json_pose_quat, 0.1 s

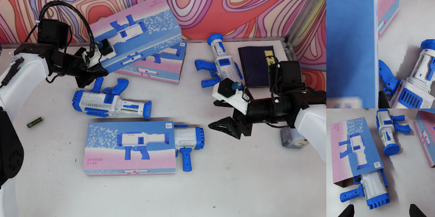R 340 -173 184, 25 76 -60, 95 -32 -2, 65. L 522 141 130, 32 -61 -73, -93 -36 -11, 2. Camera 20 -17 795, 49 -3 -87, -3 -100 2
{"right": {"position": [0.340, -0.173, 0.184], "rotation": [0.267, -0.729, -0.518, -0.360], "gripper": 0.065}, "left": {"position": [0.522, 0.141, 0.130], "rotation": [0.166, 0.754, -0.543, 0.332], "gripper": 0.002}}

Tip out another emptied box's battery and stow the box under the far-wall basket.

{"left": {"position": [0.536, 0.118, 0.121], "rotation": [0.142, 0.768, -0.567, 0.263], "gripper": 0.000}}
